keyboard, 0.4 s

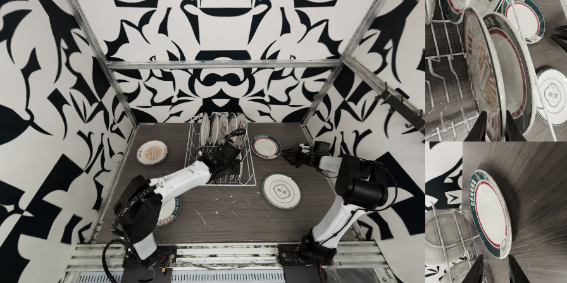R 403 746 516, -55 54 64, 34 84 -42, 25. L 104 663 385, 44 77 47, 90 -35 -27, 18. Camera 803, 1 78 63, 100 -1 0

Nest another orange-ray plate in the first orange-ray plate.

L> r1 w1 x1
